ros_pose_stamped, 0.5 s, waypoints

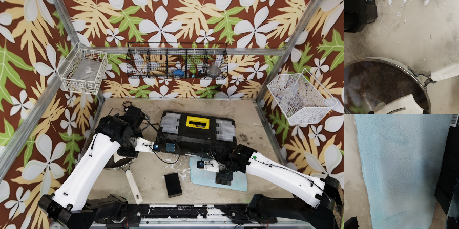R 165 -161 121, 21 -3 -98, 97 -13 22, 88. L 206 220 253, 22 -3 -98, -96 15 -22, 45. Camera -116 69 887, 63 0 -78, 0 -100 0
right_pose: {position: {x: 0.1652, y: -0.1608, z: 0.1211}, orientation: {x: 0.749, y: 0.654, z: 0.072, w: 0.081}}
right_gripper: {position: 0.0884}
left_pose: {position: {x: 0.2062, y: 0.2202, z: 0.2533}, orientation: {x: -0.646, y: 0.756, z: -0.080, w: 0.074}}
left_gripper: {position: 0.0453}

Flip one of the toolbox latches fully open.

right_pose: {position: {x: 0.1476, y: -0.1620, z: 0.1016}, orientation: {x: 0.760, y: 0.641, z: 0.068, w: 0.080}}
right_gripper: {position: 0.0881}
left_pose: {position: {x: 0.2062, y: 0.2200, z: 0.2535}, orientation: {x: -0.646, y: 0.756, z: -0.081, w: 0.073}}
left_gripper: {position: 0.0446}
